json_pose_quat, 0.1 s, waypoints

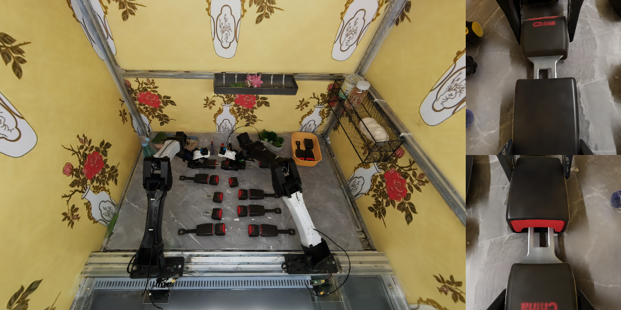R 501 29 16, 8 67 -74, 99 -13 0, 51. L 511 152 21, 2 -75 -66, -99 9 -13, 49. Camera -137 26 899, 63 -3 -78, -3 -100 1
{"right": {"position": [0.501, 0.029, 0.016], "rotation": [0.240, -0.700, -0.616, -0.270], "gripper": 0.051}, "left": {"position": [0.511, 0.152, 0.021], "rotation": [0.261, 0.597, -0.690, 0.317], "gripper": 0.049}}

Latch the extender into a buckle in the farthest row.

{"right": {"position": [0.500, 0.048, 0.025], "rotation": [0.255, -0.687, -0.618, -0.286], "gripper": 0.030}, "left": {"position": [0.510, 0.137, 0.028], "rotation": [0.269, 0.594, -0.686, 0.323], "gripper": 0.030}}
